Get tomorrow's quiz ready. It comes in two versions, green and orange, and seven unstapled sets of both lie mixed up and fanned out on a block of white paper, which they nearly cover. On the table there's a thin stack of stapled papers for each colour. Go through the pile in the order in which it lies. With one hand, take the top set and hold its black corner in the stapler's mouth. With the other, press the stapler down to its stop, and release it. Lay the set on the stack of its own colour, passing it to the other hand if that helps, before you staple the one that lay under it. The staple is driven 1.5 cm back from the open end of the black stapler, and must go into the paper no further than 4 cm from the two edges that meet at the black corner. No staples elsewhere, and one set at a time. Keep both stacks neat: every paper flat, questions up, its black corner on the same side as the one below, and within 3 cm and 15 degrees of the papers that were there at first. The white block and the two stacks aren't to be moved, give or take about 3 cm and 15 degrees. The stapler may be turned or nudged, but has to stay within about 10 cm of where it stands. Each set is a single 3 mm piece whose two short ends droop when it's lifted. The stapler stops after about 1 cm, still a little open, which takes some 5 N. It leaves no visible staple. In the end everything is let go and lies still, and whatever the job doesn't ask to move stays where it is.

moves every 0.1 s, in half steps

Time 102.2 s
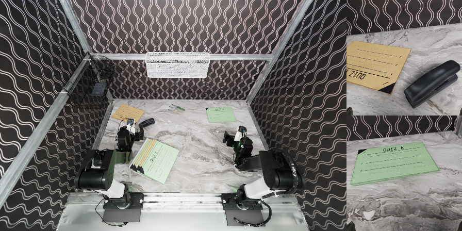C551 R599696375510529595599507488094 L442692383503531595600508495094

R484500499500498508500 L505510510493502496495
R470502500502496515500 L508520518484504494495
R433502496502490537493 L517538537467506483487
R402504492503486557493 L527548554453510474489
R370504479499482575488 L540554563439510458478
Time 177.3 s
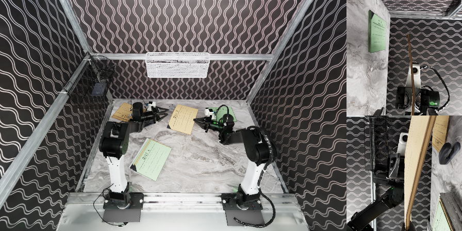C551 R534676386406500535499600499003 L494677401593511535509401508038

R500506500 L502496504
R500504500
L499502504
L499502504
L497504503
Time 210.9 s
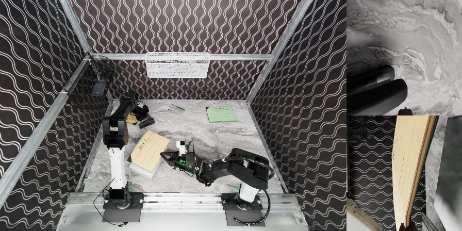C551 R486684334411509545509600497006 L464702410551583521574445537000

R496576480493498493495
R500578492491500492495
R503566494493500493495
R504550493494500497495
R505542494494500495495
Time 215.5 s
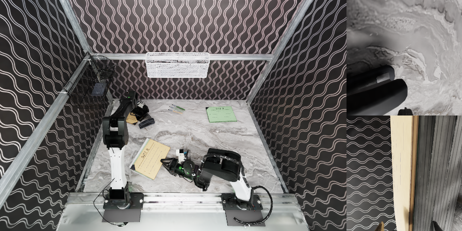C551 R487706332412517545516598492043 L464702410551583521574445537000

R501506501
hold
hold
hold
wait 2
R501498499499500501486
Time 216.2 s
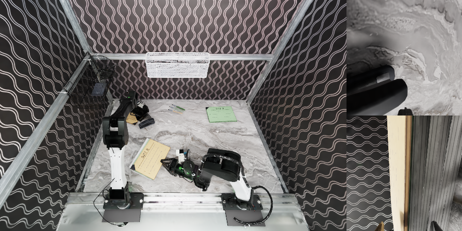C551 R487707332412519544517598492040 L464702410551583521574445537000

R504496498499500501486
R504496498499500501483
R504496498499502501490
R504496498499502501495
R504496498
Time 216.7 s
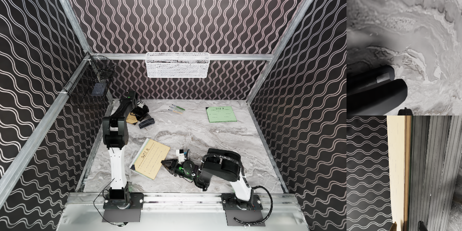C551 R487707331412519544517598492020 L464702410551583521574445537000

R504496501
R504496498
R503494500500500503479
R501494501500500503479
R500498500499500501494
hold
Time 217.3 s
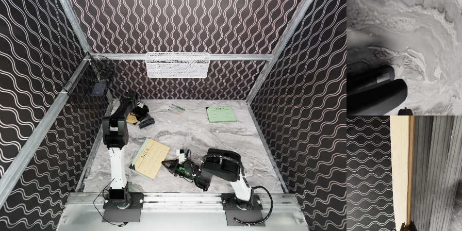C551 R487706331412517544515599492004 L464702410551583521574445537000

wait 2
R504498498500500500496
R507492498502500504496
R510496495
R511498494501500501496
R507498495
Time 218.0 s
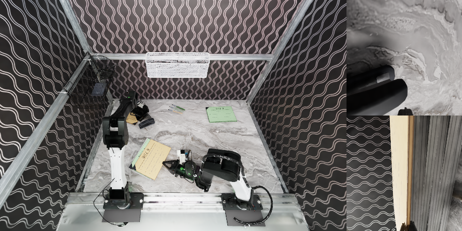C551 R488706331412517544515599492004 L464702410551583521574445537000

R504496498
R503496500501500501540
R503496500501500501540
R501496501501500501528
R499492501
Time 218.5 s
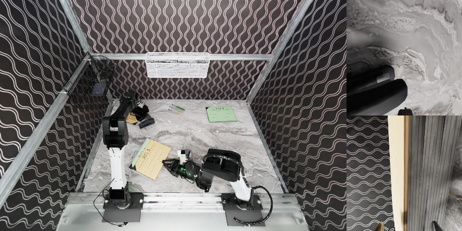C551 R489706330412517544516598492044 L464702410551583521574445537000

R499492501
R497492500
R497494500
R499494501
R489488506503500506500
R476482511505500507500
R483490506503500506500
R496506502500500500500
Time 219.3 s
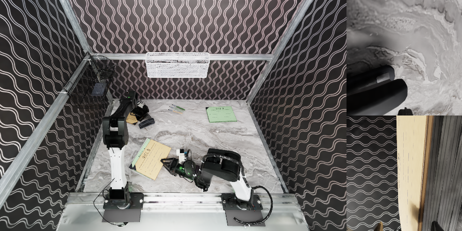C551 R487704331412514544513599493045 L464702410551583521574445537000

R506516497
R506518497
R504516498
R504514498
R504514498
R503514497
R503512497
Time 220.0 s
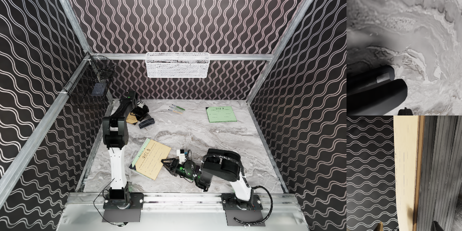C551 R487705331412516544514599493045 L464702410551583521574445537000

R501510499
R501504501
hold
hold
hold
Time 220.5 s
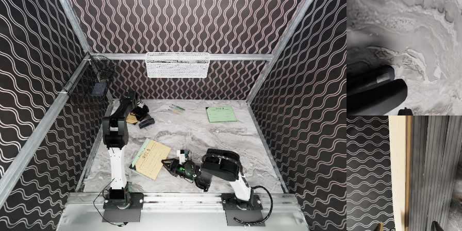C551 R488706331412517544515599492045 L464702410551583521574445537000

R499498499501500501460
R500498500500500500460
R500500500500500500476
R500504500500500497495
R500504500
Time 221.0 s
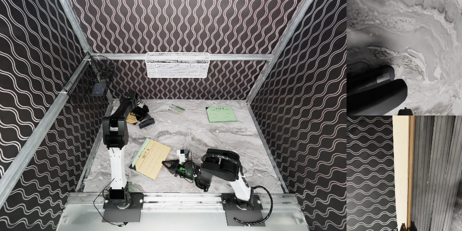C551 R488705331412515544513599493004 L464702410551583521574445537000

R500506500
R500488500
R500468500
R503436508500502497496
R508410515
R524422554500512500497
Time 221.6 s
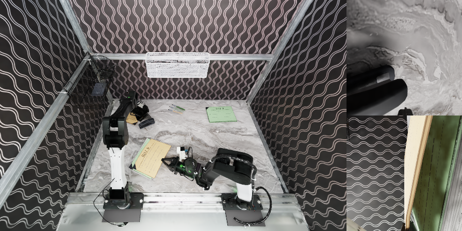C551 R488695332412514545513599493003 L464702410551583521574445537000

R540438593501520501497
R550464629504528504497
R548470644508530510497
R544464648512528514497
R541470648513526512497
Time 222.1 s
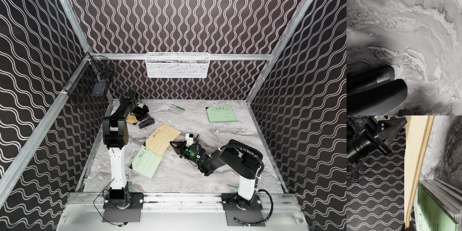C551 R500693360424515564511599490003 L464702410551583521574445537000

R544484648510526507497
R545496646508526500497
R544504645507526498497
R547512645507528495497
R541518640507526495497
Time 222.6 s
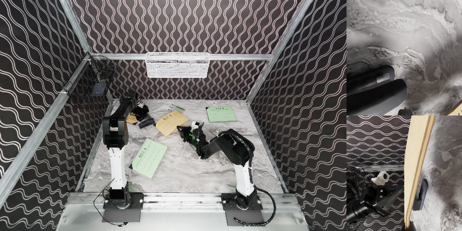C551 R512697390440515578511599489003 L464702410551583521574445537000

R535518637505524494497
R502520607504516493497
R477522582501508493497
R466520550500504494497
R460516529498500496497
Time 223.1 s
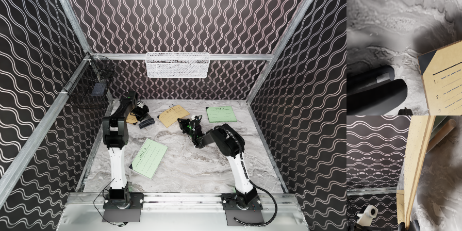C551 R512704409447519583514598487003 L464702410551583521574445537000

R472506513
R482494508
R490484508
R492480509507502501497
R492480509507502501498
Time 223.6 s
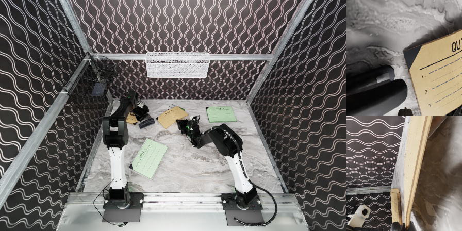C551 R510707409447522582516597485003 L464702410551583521574445537000

R492478509509502502498
R492480509507500504498
R495486506
R497490503
R499492501
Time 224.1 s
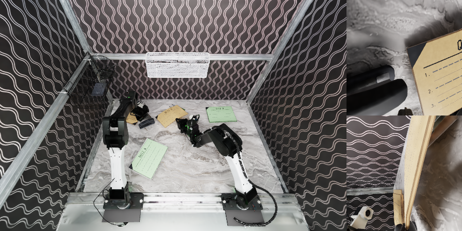C551 R509705410447520583516598486003 L464702410551583521574445537000

R499492501
R499494501
R500496500
hold
hold
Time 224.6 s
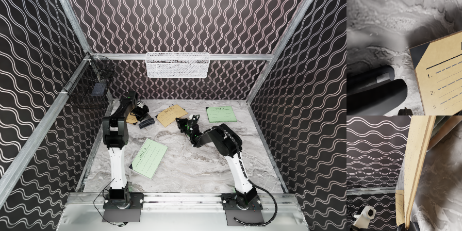C551 R509704410447518583515598488003 L464702410551583521574445537000

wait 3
R490500493
R482500487499496499498
R471500479500494497498
R462500474501492496498
R460502472501490496498
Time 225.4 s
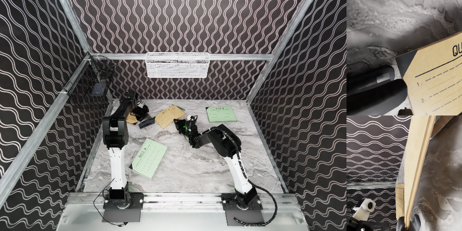C551 R505704407444518581516598489003 L464702410551583521574445537000

R463502472503490494498
R469502477503492494498
R471502479501492496498
R481502485
R490502491
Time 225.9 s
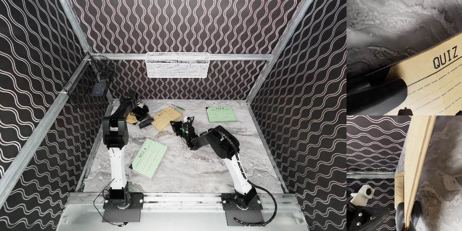C551 R499704403441518578518598491003 L464702410551583521574444537000

R497502497
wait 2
L501512499
L500524497496500499500
L500538494492500500500
L499554489487500499500
L501556487486500501500
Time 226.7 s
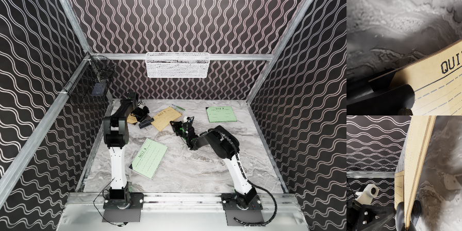C551 R499704403440518578518598491003 L464706409552584519574445539000

L499550486487500499500
L498538487490500502500
L498536487490500502500
L496536486490500502500
L495534487490500502500
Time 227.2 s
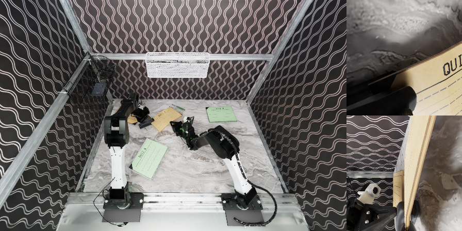C551 R499704403441519578519598491003 L464707410553583519574445539000

L496534486490500502500
L496534486490500502500
R499496499 L496532486490500505500
R497494500 L494528486490498505500
R497492500 L494524486490498505500
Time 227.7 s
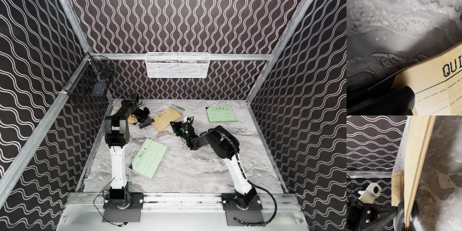C551 R499705403441520578520597490003 L464709410554583518573444539000

R497492500 L494520486492498503500
R497490500 L495518487493498505500
R497490500 L495516487493500505500
R499492501 L494516489493498505500
R499492501 L494516489493498505500
R499492501 L494516489493498505500
R499492501 L494516489493498505500
R499492501 L494516489493498505500
R499492501 L494516489493498505500
R499492501 L494516489493498505500
R499492501 L494516489493498505500
R499494501 L494516489493498505500
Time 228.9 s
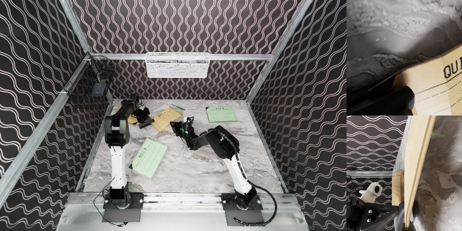C551 R499705403441520578520598490003 L465709410554582518573444539000

R499494501 L494516489493498505500
R500494500 L494516489493498505500
R500496500 L494516489493498505500
R500496500 L494516489493498505500
R501496501 L494516489493498505500
L494516489493498505500
L494516489493498505500
L494516489493498505500
L494516489493498505500
L494516489493498505500
L494516489493498505500
L494516489493498505500
L494484495499498504500
L493452499504498504500
L494422503507498504500
L495390506510498504500
R510498507500504500498 L505356518518496498514
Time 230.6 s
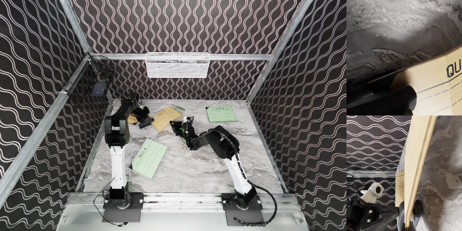C551 R499703403440517578518598493003 L464706409552584516574446541001

R519504512497506497498 L516328530528494490506
R544506526496510496498 L540314563548488474506
R563502538496514496498 L561298591566484460500
R582478523497498500498 L584304592574488445510
R585456496496480504498 L598316586578492435508
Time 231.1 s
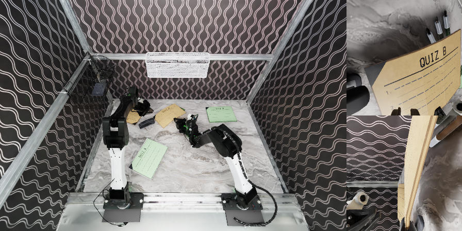C551 R508700409443515581516598493003 L469693417558574533563433540012

R579432445498452509498 L601336559572500433511
R569422406499432513498 L597338536570506431507
R564430382498420514498 L591328510569514433510
R565442372497416516498 L589314489572520433507
R560462384494426513498 L582308464569526436510
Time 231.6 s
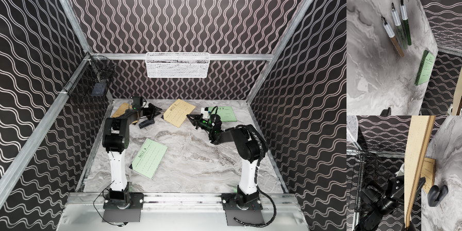C551 R528680398419503559506600503003 L483693416577546545535411531029

R556474397489436512498 L577310443565532440507
R536492422486452509498 L565334432556534451508
R521502438485464505498 L556358427547534457505
R505516453482476502498 L541380440541528467500
R500524465482484499498 L532394450534524474500
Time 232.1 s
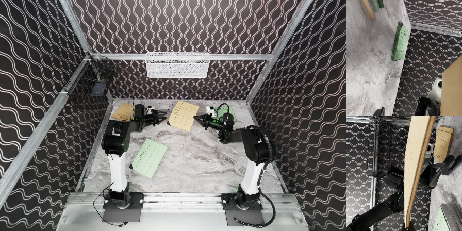C551 R535673389408497539499600506003 L492690404589523539515404524038

R499528475482490499498 L523388472536520481500
R501530482483494498498 L519386485538516485500
R502532486483496498498 L515388492538514488500
R502532489483498498498 L514394491535512491500
R502528491483500498498 L514398491534512493500
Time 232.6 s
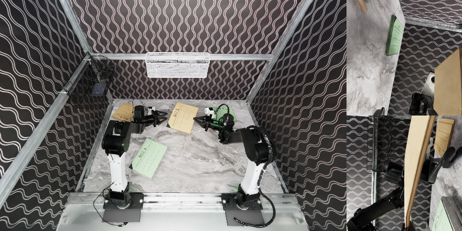C551 R534674387407498536499600503003 L493688402591519537511403522038

R504522496486500498498 L514400491534512493500
R503514500490500499498 L512406492531510493500
R503506500 L508424497527508494500
L504450501518504498500
L500478506510500498500
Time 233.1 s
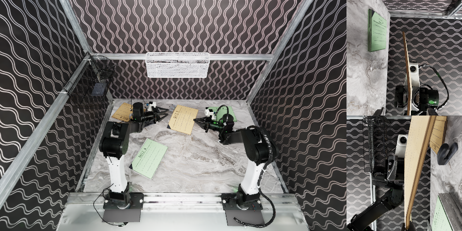C551 R535676386407500536500600498003 L495677401593511535509401509038

L500494506
L499502504
L499504504
L499504504
L499506504
L499506504
L499506504
L499504504
L499504504
L499504501
L499506501
L500506500
L511506494499504501500
L522508488497506500500
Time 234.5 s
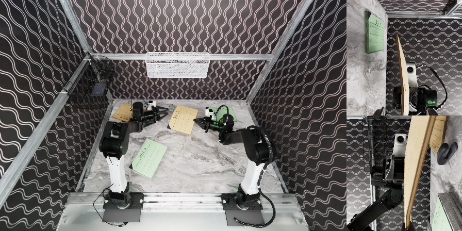C551 R535677386407501536500600498003 L495675401593510535508401506038

L539508478497510500500
L550510472496512502500
L547510472496512502500
L538512476496510502500
L519510485496506502492
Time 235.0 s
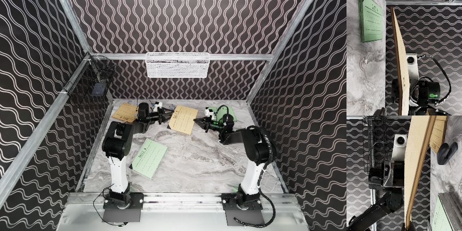C551 R535677386407501536500600498003 L504676396596510528509401506036

L507510493499502501492
L500510497499500501495
L500510497
L500508497
L498510496
L498510496499502501470
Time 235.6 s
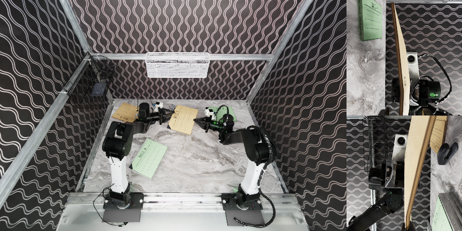C551 R535676386407500536500600498003 L505676396596510527509401506021

L500508497499500501470
L500508497499500501488
R499506501 L499508499
R499506501 L500508497
R499506501 L499508499
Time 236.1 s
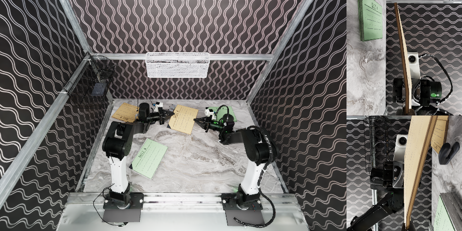C551 R535676386407500536499600497003 L505676396596510527509401506004

R499506501501500499534 L499508499
R500506503501500499534 L500508497
R500504503501502499522 L500506497
R500504503
L500494503
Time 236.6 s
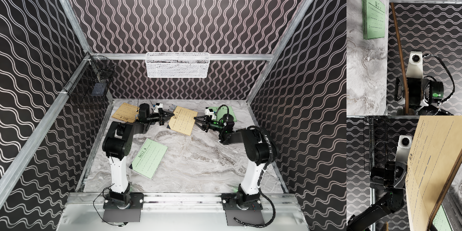C551 R535676386407500536500600500035 L505677395596512527510401508003

L500494503
R514504496496500499500 L486494506
R528506490494500497500 L474494511
R524520465490502488500 L433496523503484500498
R517530440485504481500 L397500533501468501498
R466542418487508475509 L351504543503442503498
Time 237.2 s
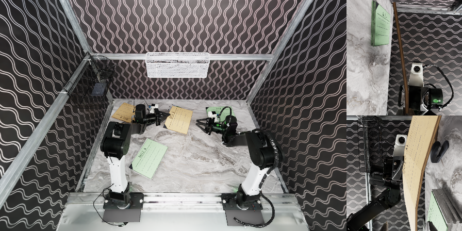C551 R538678381408506538505600497037 L495682398592514536510401513003

R422556416490514469509 L328492546509420505498
R394572406490514472507 L320468550517410508498
R399574406493518478500 L317454553522406509498
R419576408496522486500 L313456554522406509498
R426566409501526493500 L307466552517404508498
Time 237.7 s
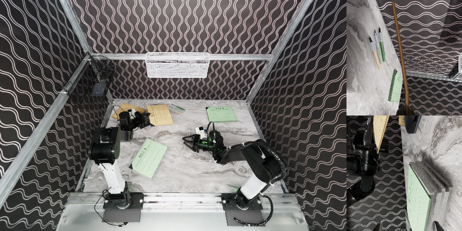C551 R516692355410522536521597491046 L461686406559521578510402518003

R429554409506526500500 L305476548513404509498
R430552407504526504500 L304480543512404511498
R432556408502524504500 L308488539509406514498
R432556408499520504500 L310502533506408517498
R432536444500518508500 L327528532501420517498
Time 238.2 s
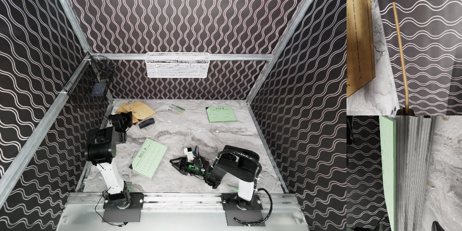C551 R499708328411528536527596491046 L428691412507526596509404526003

R434520478502518513500 L344544534497430519498
R436496523504518517500 L385544528499450516498
R442490540502516515500 L420540519505464513498
R456496536501510511500 L451526512509478508498
R463506526499508507500 L468514511513486506498
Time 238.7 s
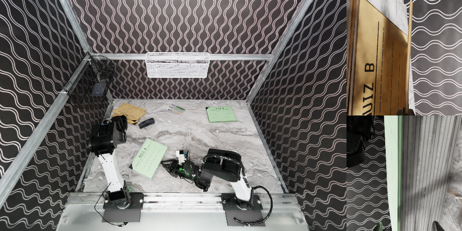C551 R486708330412520542519598493046 L413704416482531593508406532003

R480504517497506503500 L472504507509490505498
R489494512499504504500 L476502505507492504498
R497496506 L479500502503492503498
R499498504 L479498502503492503498
R499498504 L479498502503492503498
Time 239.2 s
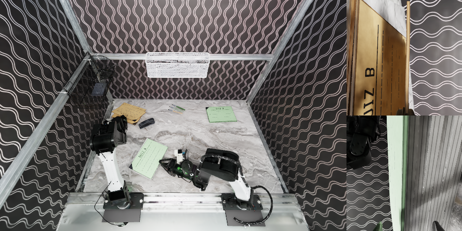C551 R485707331412519543518598493046 L412705417481528594509405530003

R499498504 L479498502501492501498
R499498504 L482498502501494501498
R499498504 L484498499
R499498504 L492498500
hold
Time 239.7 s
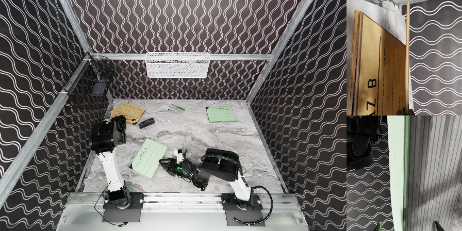C551 R484707331412518543517598493046 L409705417477527593509405530003

hold
L504498501
L503498503
L504498501
L504498501
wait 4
L503502500500500497514
L503508500498500496505
L501524499491498486508
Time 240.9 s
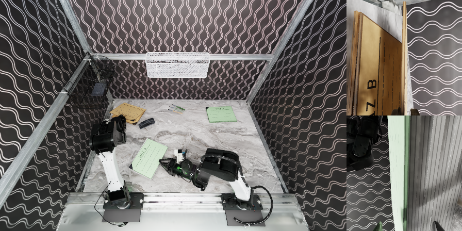C551 R484707332412518543516598492046 L409705417477528593508405530009

L503540497483496477500
L501552496479492467505
L501560493476490462500
L503534481484490470500
L508508470492494479500
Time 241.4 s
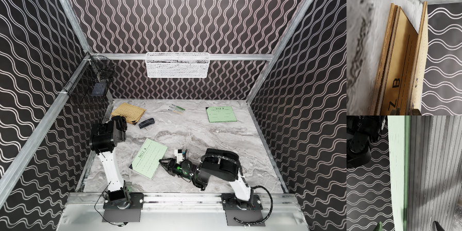C551 R484707332412518543516598492046 L409712416478540589494408540013

L515494436494496486500
L525482407494500492500
L534452388479518505495
L538432383465536517495
L546410387461556534500
